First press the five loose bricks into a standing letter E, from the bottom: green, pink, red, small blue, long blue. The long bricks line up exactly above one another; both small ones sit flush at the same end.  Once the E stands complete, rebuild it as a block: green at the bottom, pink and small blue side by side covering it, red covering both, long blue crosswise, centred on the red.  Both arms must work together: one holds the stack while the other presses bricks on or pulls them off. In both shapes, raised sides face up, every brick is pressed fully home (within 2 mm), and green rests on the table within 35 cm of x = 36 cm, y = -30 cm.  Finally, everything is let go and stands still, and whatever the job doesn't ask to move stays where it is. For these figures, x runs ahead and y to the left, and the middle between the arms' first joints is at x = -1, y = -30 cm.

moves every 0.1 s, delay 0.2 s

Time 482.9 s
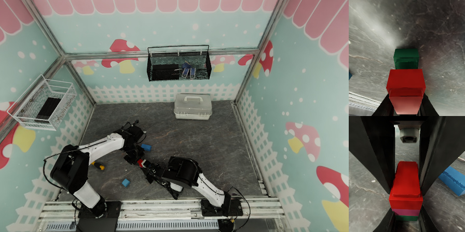C552 R451719329421524556558500581030 L449712331519597486562499579031

R500501499 L500496500
R500502499 L500493500
R500504500 L500488500
R500506500 L500482500
R500507499 L500478500
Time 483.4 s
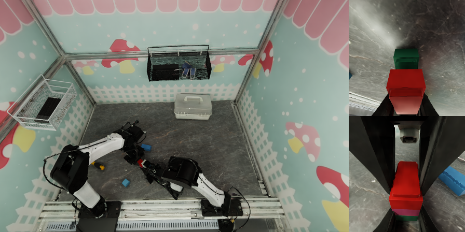C552 R451719329421523556558500581030 L449712331519597486562499579031

R501509499 L500476499
R502511499499500497490 L501475499
R503514498498500495490 L502478499
R503514498498500494490 L502477499
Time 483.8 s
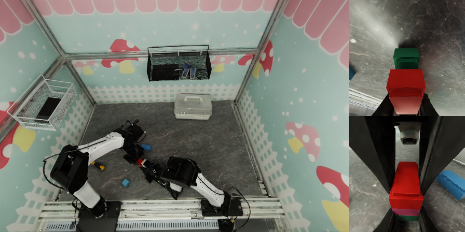C552 R450717330420519557558501581030 L448710331518597485562501579031

R504514498497500493490 L502476498
R504514498497500493490 L503475499501500497490
R505513498497500493490 L503475499502500497490
R505512499497500492490 L503476499502500497490
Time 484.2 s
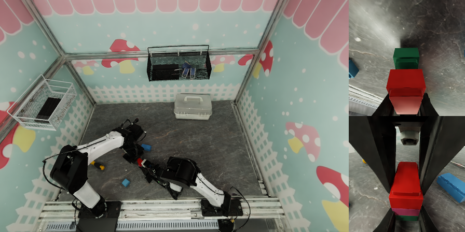C552 R449716330419517557558502582030 L448708331517597485562502579031

R505511499497500493490 L503479499502500497490
R504504499498500496490 L502485500
R504503499498500496490 L501488501
R504503499499500496490 L501488502
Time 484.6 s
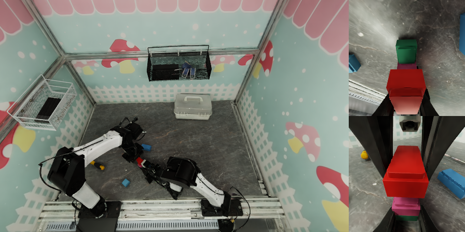C552 R450718329420521556558501582030 L448705330518597485562500579031

R504503499499500496490 L501489502
R504503499499500497490 L501490502
R503502499 L500493501
R502501500 L500497500
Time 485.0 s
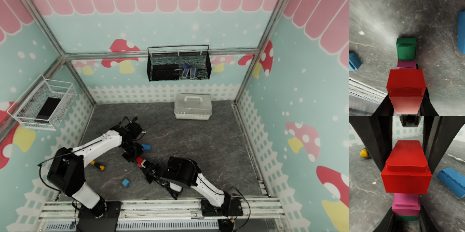C552 R450718329420522556558500582030 L448703331519597486562499579031

hold
hold
hold
L494502501
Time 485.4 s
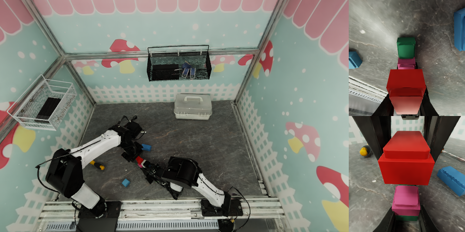C552 R451719329421524556558500582030 L448702331519597487562499579031

L487504502500498500490
L470511503500497501490
L453517503500496501490
L447528503500496502490
L448535505501498501490
L467540505
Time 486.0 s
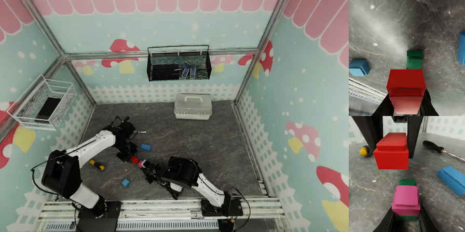C552 R451719329421524556558500582031 L439704331520597486557500582031

L481542505503502501490
L493537505502503501490
L497532505502502501490
L498524505
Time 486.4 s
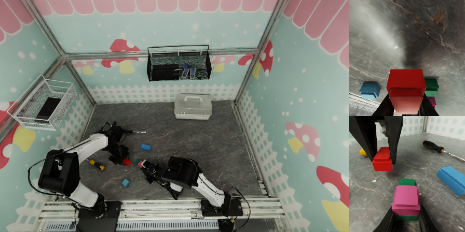C552 R451719329421524556558500582031 L428714331521597487555500584031

L497520503
L497516500
L496514498
L496513497
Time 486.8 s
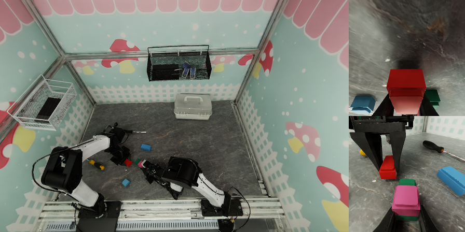C552 R451719329421524556558500582031 L428718333521597489556497583031

L496512497498501502490
L496512496497500502490
L496512496497500502490
L496510496498500502490
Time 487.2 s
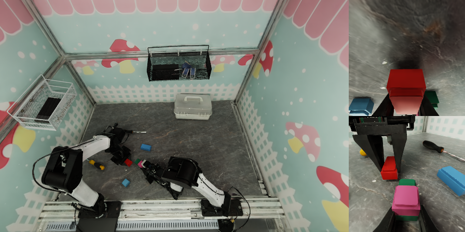C552 R451719329421524556558500582031 L428719334522597490556496583031

L497505498
L498502500
L498501500
L498501500500500501518
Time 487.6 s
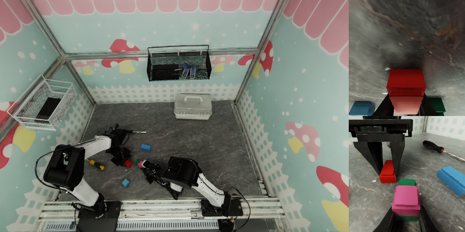C552 R451719329421524556558500582031 L428721332520597488556499583031

L498501500500500501518
L498501500500500501517
hold
hold
L502499499
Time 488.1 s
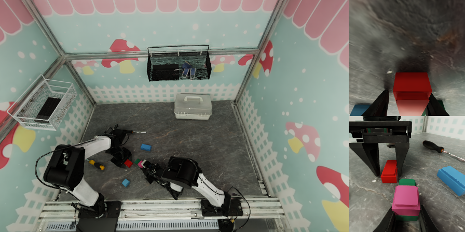C552 R451719329421524556558500582031 L427722333519597488556499583048

L502492499
L502485499
L502465497
L503446496
L505441477
L506447454
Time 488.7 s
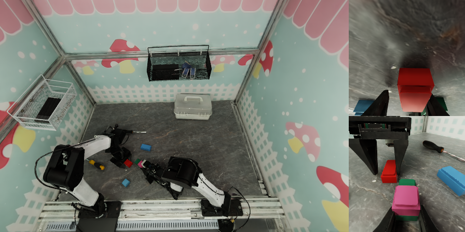C552 R451719329421524556558500582031 L427718332519597487556501583048

L506471433497500499500
L505491424494499499500
L504509437493498499500
L504516454495497499500
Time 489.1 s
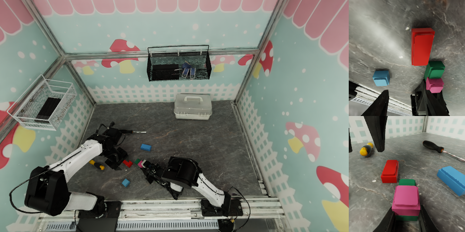C552 R451719329421524556558500582031 L428705321520598492558495581048

L505514474498497499500
L506511487500497498500
L507504498502497497500
L506500502503498497500
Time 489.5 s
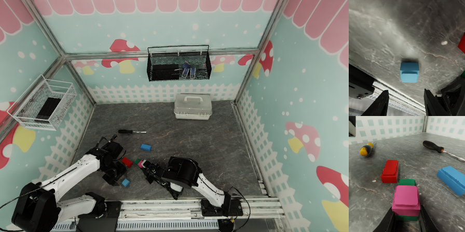C552 R451719329421524556558500582031 L428710305518597485559502581048

L506497502502498497500
L506497501502499497500
L505497500502499497500
L505497500
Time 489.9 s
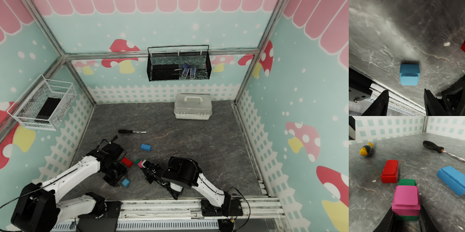C552 R451719329421524556558500582031 L428711305518597486557501582048

L504497500
L503498500
hold
hold
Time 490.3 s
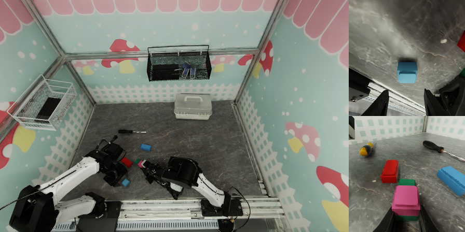C552 R451719329421524556558500582031 L429711306520597488557498582048

hold
hold
L501508500500502501500
L502516500500503501500
L502525500500503501500
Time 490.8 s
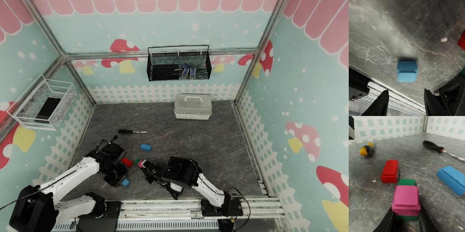C552 R451719329421524556558500582031 L430711306521597488557498582048

L501530501
L501525504
L501518506
L502509507
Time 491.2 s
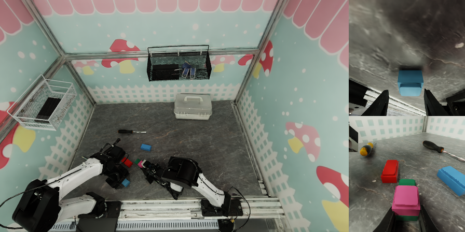C552 R451719329421524556558500582031 L430719304520597485559500581048

L501505505
L500503503
L499503501
L498503499
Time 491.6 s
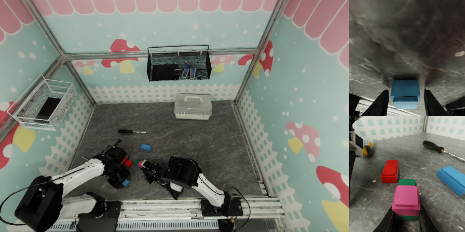C552 R451719329421524556558500582031 L431720306521597488559497581048

L498503499
L498502499
L499501500
hold
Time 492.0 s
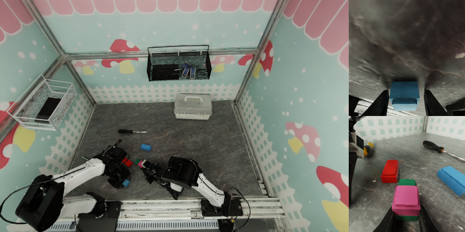C552 R451719329421524556558500582031 L431721305521597488559498581048

hold
hold
hold
L499500500500500500460
L500500500500500500460
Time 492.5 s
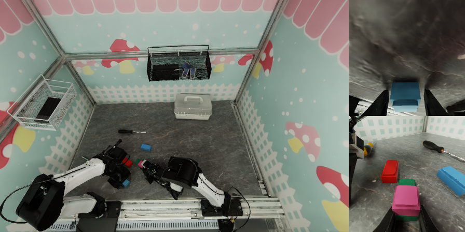C552 R451719329421524556558500582031 L431721305520597487559498581048

L500500500500500500470
L500500500500501500470
L499500500500500500470
L499492500
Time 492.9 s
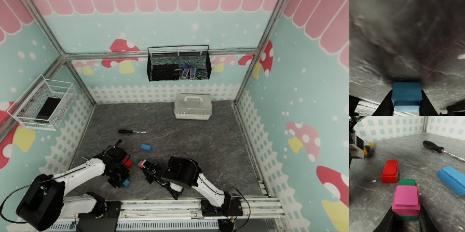C552 R451719329421524556558500582031 L431721305520597487559498581031

L500484500
L501463502
L502443506
L506439521
L507445530497502501490
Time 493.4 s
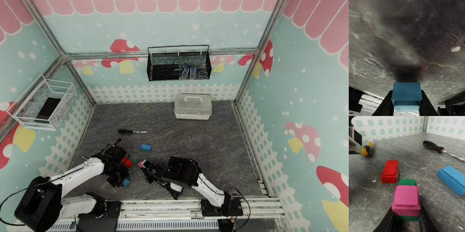C552 R451719329421524556558500582031 L431716306521597488559498581031

L510467543495502503490
L512484552495503503490
L516505552496503502490
L518516551498502501490
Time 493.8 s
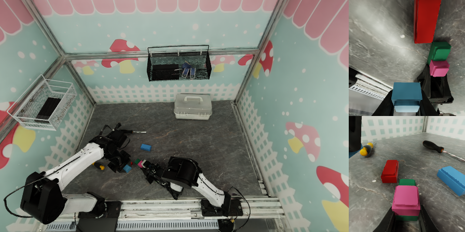C552 R451719329421524556558500582031 L436700321521597489560496580031

L516527533
L514531519
L510525508503501499490
L509520503503500499490
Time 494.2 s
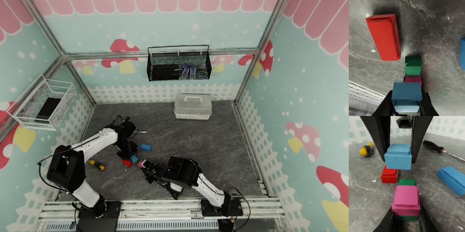C552 R451719329421524556558500582031 L441708335519597484561501579031

L507512503
L504506503
L503502503
L502502501
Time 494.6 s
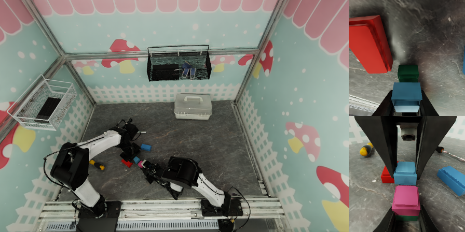C552 R451719329421524556558500582031 L442713335519597486562499578031

hold
hold
L501502499
hold
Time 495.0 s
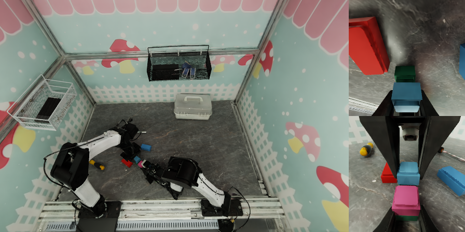C552 R451719329421524556558500582031 L443713336520597487562498579031

hold
hold
hold
hold
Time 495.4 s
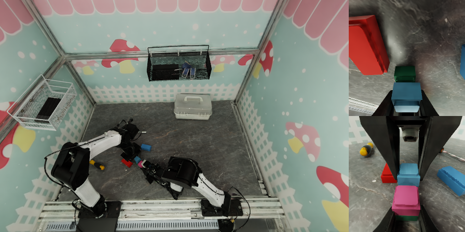C552 R451719329421524556558500582031 L443713335520597486561499579031

L500501498
L500503496500498500490
L501505496
L502504498
L503501502
L502499503
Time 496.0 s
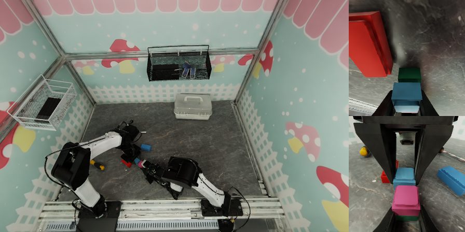C552 R451719329421524556558500582031 L443715333519597485560501580031

L502499503
L502499503
L502499503
L502499503
L502499503
L501499502
hold
L501497501
L501496501
L499495502
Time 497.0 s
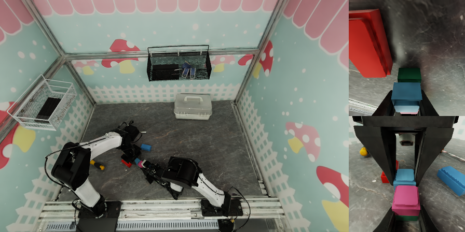C552 R451719329421524556558500582031 L443715334519597486560500580031

L498495504
L499496504
L499496502
L500498502
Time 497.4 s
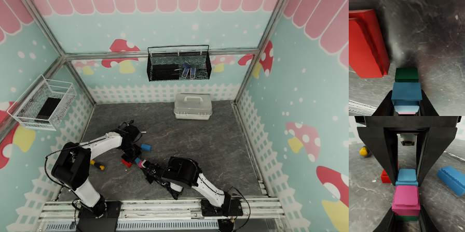C552 R451719329421524556558500582031 L444715334520597487560499580031

L501499501
hold
hold
hold
hold
hold
hold
hold
hold
hold
L500499502
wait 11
L499500498
L498500497
L498500497
L498500497
L499500497
L499500497
L499500497
L498500497
L498500497
L499500497
L499499498
L499499498
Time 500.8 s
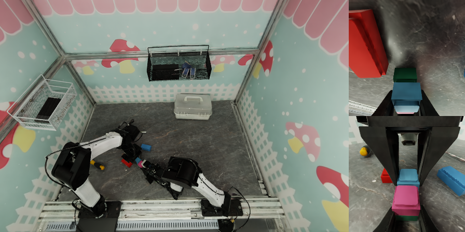C552 R451719329421524556558500582031 L444715335520597487560499580031

L499499498
hold
hold
hold
hold
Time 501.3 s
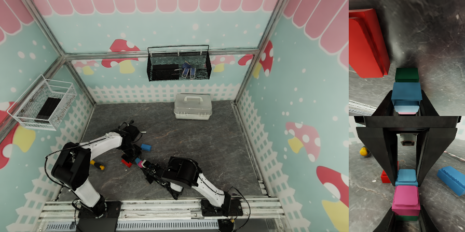C552 R451719329421524556558500582031 L443715334519597486560499580031

L500500500
L501502500
L501505501
L501507501
L501510502
L501512502
L501514502
L501516502
L501520502
L501523501
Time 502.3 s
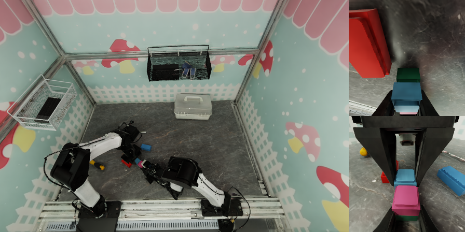C552 R451719329421524556558500582031 L443715334519597487560499580031

L501523500
L500522501
L500517501
L500511501
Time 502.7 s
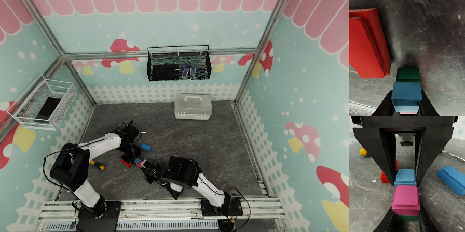C552 R451719329421524556558500582031 L443715334520597487560498580031

L500507500
L500504501
L501504502
L501505502
L501505502
L501505502
L501505502
L501505502
L501505502
L501505502
L500504502
L500504502
L501504502
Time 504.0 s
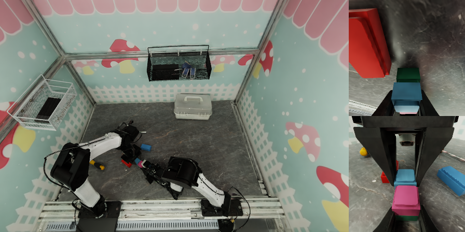C552 R451719329421524556558500582031 L443715334520597487560499580031

L501504502
L500500502
L500495502
L499495503
L498495504
L499496504
L500497503
L502498502
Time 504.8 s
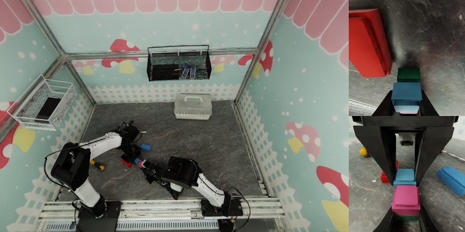C552 R451719329421524556558500582031 L443715334519597486560500580031

L502499502
L501499502
L502499502
L502499502
L501499502
L501499502
L501499502
L501499502
L501499502
L501499502
L501499502
L501499502
L501499502
L501499502
L501499502
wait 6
L501499502
L501499502
L500498501
hold
